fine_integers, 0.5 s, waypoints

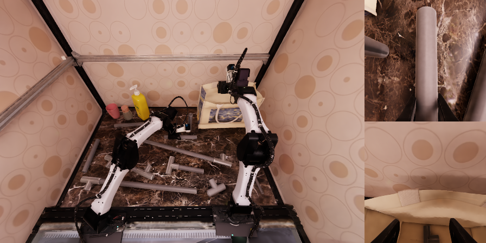R 606 -340 321, 89 6 -46, 6 -100 -1, 65. L 435 -65 48, 2 -48 -88, -100 3 -4, 26. Camera -55 -51 795, 64 -4 -77, -6 -100 1
60573,-34005,32087,-26487,-674,-16144,6534,43464,-6498,4815,19148,-19977,5314,2631

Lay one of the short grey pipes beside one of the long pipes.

60572,-34006,32087,-26487,-674,-16145,6580,43434,-8031,5312,18750,-19638,6034,0
